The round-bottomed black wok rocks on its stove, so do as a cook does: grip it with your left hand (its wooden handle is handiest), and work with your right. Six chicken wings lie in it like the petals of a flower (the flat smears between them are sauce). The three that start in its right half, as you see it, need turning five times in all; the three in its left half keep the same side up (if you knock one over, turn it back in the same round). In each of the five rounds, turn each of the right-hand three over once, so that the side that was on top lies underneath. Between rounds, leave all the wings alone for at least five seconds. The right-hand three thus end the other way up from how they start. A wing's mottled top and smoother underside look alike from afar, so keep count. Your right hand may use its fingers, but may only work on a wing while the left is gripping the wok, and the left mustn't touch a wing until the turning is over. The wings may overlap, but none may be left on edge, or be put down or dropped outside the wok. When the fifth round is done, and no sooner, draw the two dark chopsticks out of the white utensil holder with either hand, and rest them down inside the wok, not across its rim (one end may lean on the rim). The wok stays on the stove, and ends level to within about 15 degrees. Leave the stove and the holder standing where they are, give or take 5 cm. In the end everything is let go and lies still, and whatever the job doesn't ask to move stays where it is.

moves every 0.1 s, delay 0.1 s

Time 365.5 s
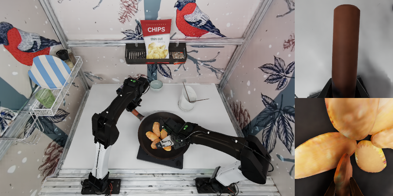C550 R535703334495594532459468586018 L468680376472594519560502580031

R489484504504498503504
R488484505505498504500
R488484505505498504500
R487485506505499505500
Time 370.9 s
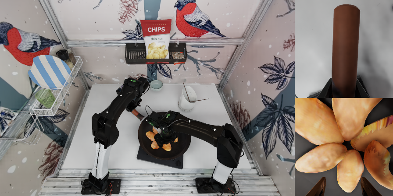C550 R520699327499600499586501551054 L468680376472594519560502580031

R505502498
R503501498
R502501498
hold
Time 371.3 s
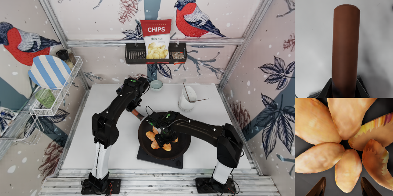C550 R521699327500600499586501551054 L468680376472594519560502580031

hold
hold
hold
R501502500503506499494
R503504501506511499494
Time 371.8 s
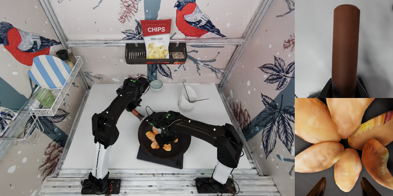C550 R522699326501600499586500551053 L468680376472594519560502580031

R502506501506510499494
R499505502506507501500
R494504501505504503500
R493505500504502503500
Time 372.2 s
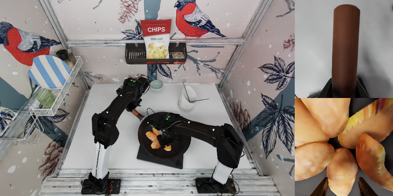C550 R525703326505600500590495543047 L468680376472594519560502580031

R493506499504501503500
R493507499504500504500
R494508498503500503500
R494510498502500502500
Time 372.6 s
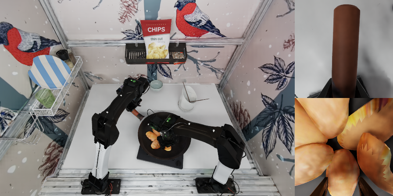C550 R525705326503600502591496542047 L468680376472594519560502580031

R495507498
R495506498
R496505498
R496505498
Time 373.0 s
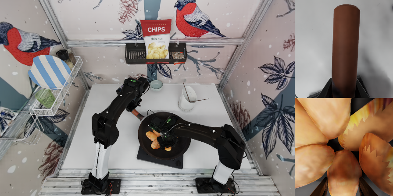C550 R524705326503600503591496542047 L468680376472594519560502580031

R496505498
R497505498
R497505498
R497504498
R498504498
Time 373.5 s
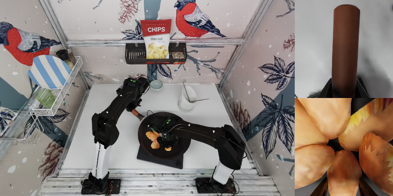C550 R524706326503600504591495542047 L468680376472594519560502580031

R498504498
R498504498
R498504498
R498504498
R498504498
R498504498
R498504498
R498503498502498496495
R498501498506496491495
R498501499508495484494
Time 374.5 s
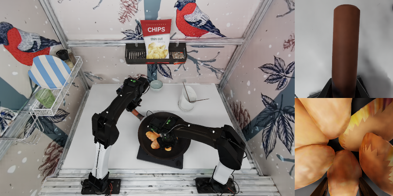C550 R524705326504600507590493543045 L468680376472594519560502580031

R499501501508495480489
R501501501508495478488
R503501501508496478488
R505502500506498482488
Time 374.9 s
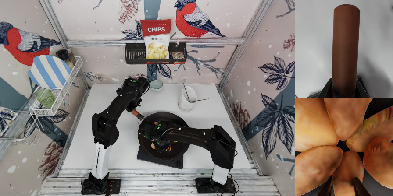C550 R522706325520596518584474548031 L468680376472594519560502580031

R506503500504499485488
R508501501502501490488
R509499502500502492489
R510494503499503493490
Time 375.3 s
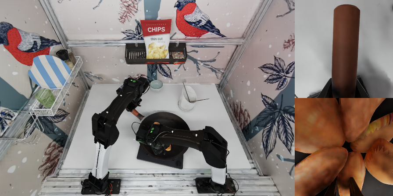C550 R520706325528593525579463549016 L468680376472594519560502580031

R510489503498502493492
R510482504498502493494
R509474506498502494496
R507476507499502496500
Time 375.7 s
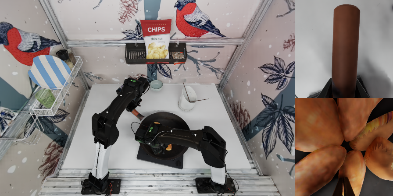C550 R520704325531592524578461549001 L468680376472594519560502580031

R507483506500501497500
R509491504499501496500
R508492504499501497500
R506492504500501497504
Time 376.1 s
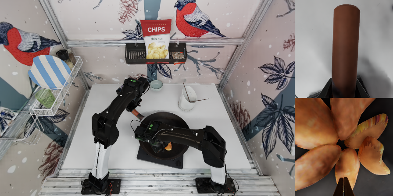C550 R521701326532592523578461548000 L468680376472594519560502580031

R506493505
R504493504
R502495504
R501498502
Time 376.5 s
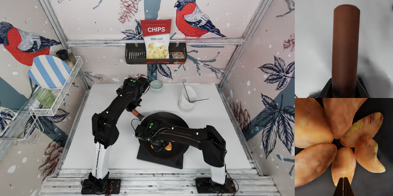C550 R522699326533592522578460548000 L468680376472594519560502580031

hold
hold
hold
hold
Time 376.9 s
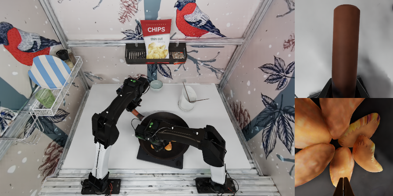C550 R522699327534591523578459548000 L468680376472594519560502580031

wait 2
R501502501495502507540
R503503502490504514540
R504505502484507521540
R503502499480508527522
R496500497480508529514
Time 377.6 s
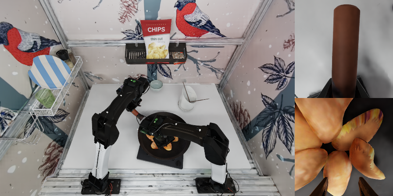C550 R526701329528595512584470545053 L468680376472594519560502580031

R492500495480506529500
R489500492486503522500
R489500491491500516500
R490506491495498510500
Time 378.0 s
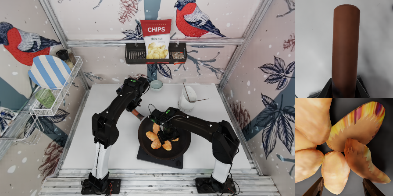C550 R527701330508600494592495540061 L468680376472594519560502580031

R492511491497498508500
R494512493499499506500
R495512494500499506500
R493508496501499506500
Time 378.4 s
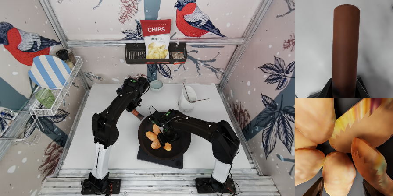C550 R527705328506599490591499541061 L468680376472594519560502580031

R493506497501499506500
R495503498501500505500
R496503498501500504500
R496503497500500504500
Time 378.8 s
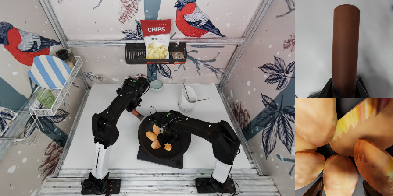C550 R526706328504600491591500541061 L468680376472594519560502580031

R496502497500500504500
R497502497500500504500
R496502496500499504500
R497502496499499503500
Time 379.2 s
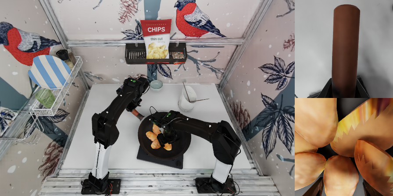C550 R526706328503600492591501541061 L468680376472594519560502580031

R498502497
R498502497
R499502497
R500502497
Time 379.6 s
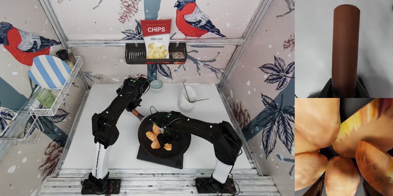C550 R525706328501600493591502541061 L468680376472594519560502580031

R501501497
R501501497
R501501497
R501501497
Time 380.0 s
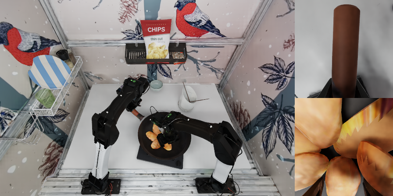C550 R525706328500600493591503541061 L468680376472594519560502580031

R501501498
R501501498
R501501498
R501501498499501499495
R502501498499501499495
R502501498500501499492
R502501499500501499492
R501500499500500499492
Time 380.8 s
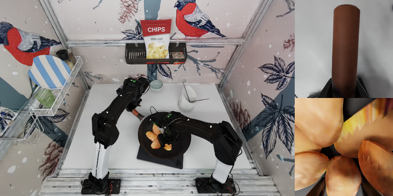C550 R525706328500600492591504541053 L468680376472594519560502580031

R502500500500500499492
R502500500500500499492
R502500500501500499495
R502500500500500499495
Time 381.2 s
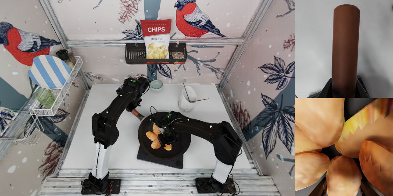C550 R525707328500600492591504541049 L468680376472594519560502580031

R502495500500500499506
R502491499
R502484498
R502477498
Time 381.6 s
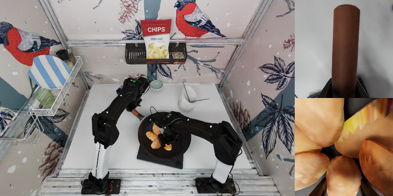C550 R525706327500600491591504541050 L468680376472594519560502580031

R499477498497491504500
R494479501495481510500
R489481504493470517500
R486482505491464521500
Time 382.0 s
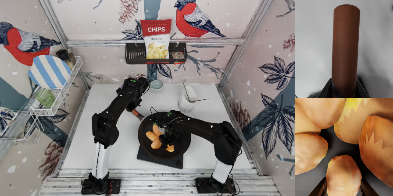C550 R528703324503599484587505549049 L468680376472594519560502580031

R485483506491462524500
R484485504492462525500
R486487504495472520500
R487488505499482516500
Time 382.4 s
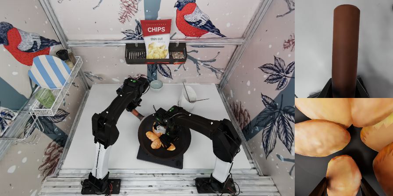C550 R527701323495596471565525571049 L468680376472594519560502580031

R488489507502490512500
R489489508503495510500
R490490509503497508500
R490490509503498507500
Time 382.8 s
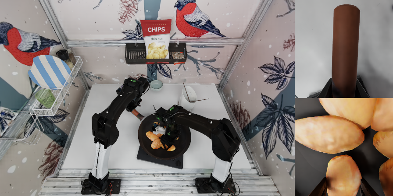C550 R527701323493594468556531577049 L468680376472594519560502580031

R491490509503499507500
R493493507503500505500
R496496504502500503500
R497497503
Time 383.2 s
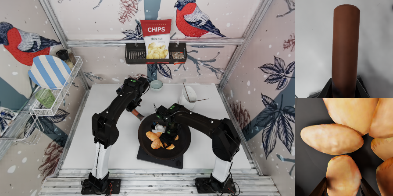C550 R525699324489594468553533578049 L468680376472594519560502580031

R498497502
R498497502
R499497501
R499497501
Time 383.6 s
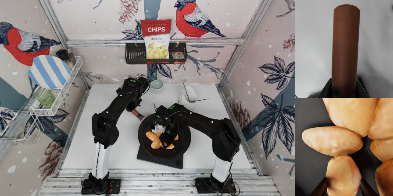C550 R524699325488594469553533579048 L468680376472594519560502580031

R500498501
hold
hold
hold
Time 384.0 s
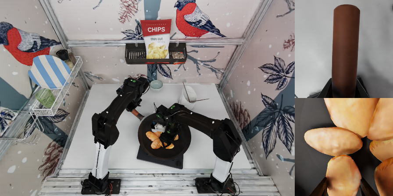C550 R524699325487594470552532579048 L468680376472594519560502580031

hold
R498503500503502504500
R495506500506504508500
R497511497507505510500
R497514496506506511500
R496516497505505508500
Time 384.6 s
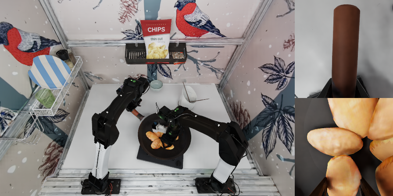C550 R524699324479595476552531580048 L468680376472594519560502580031

R494516499503504506500
R494512501502503504500
R495509501500502503500
R497507499500502501514
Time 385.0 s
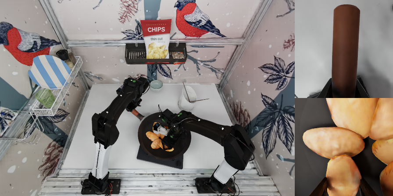C550 R524702323474594480552531579048 L468680376472594519560502580031

R499506498499501500514
R501506497499501500509
R502506496
R501505496
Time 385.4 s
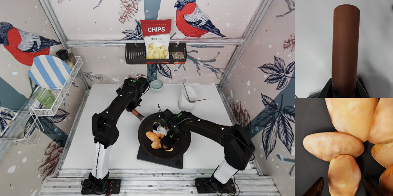C550 R523702324472594481552531580061 L468680376472594519560502580031

R500503498
R500498501499500499500
R501495502498500498500
R501488504497499496500
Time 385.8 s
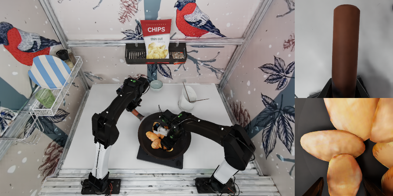C550 R523703323472594481553532579061 L468680376472594519560502580031

R499482507497498495500
R500485507496498495500
R505493504495498493500
R508500499495498493500
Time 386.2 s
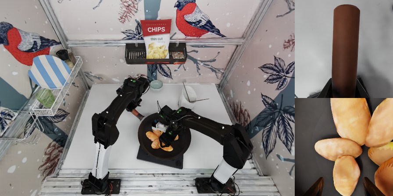C550 R521697326472594481553532579061 L468680376472594519560502580031

R507503499496497494500
R506504499498497496500
R504504501499498497500
R503504502499498497500
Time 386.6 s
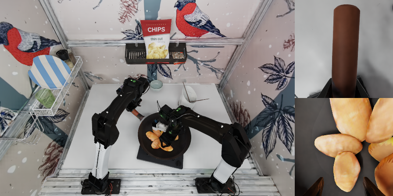C550 R522696325475594478553533578061 L468680376472594519560502580031

R503504502499498497500
R503503502499498497500
R502502502
R502500502
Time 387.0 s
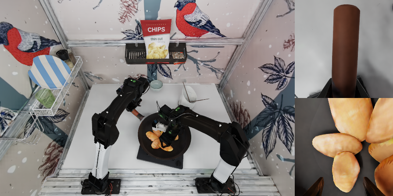C550 R523697325477594476553533578061 L468680376472594519560502580031

hold
hold
hold
hold
